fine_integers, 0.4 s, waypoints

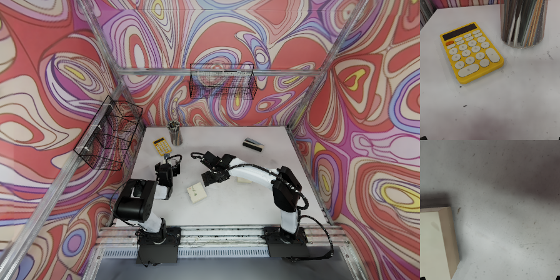R 254 45 99, 16 19 -97, 37 -92 -12, 91. L 371 315 77, 89 20 -41, 15 -98 -15, 91. Camera -112 67 907, 63 -1 -78, -1 -100 0
25414,4473,9942,-29220,-5398,-2832,9140,37055,31495,7722,-24734,-663,-15717,9140

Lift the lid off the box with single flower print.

21310,12634,8432,-28657,-6731,835,9140,37056,31496,7723,-24733,-663,-15717,9140
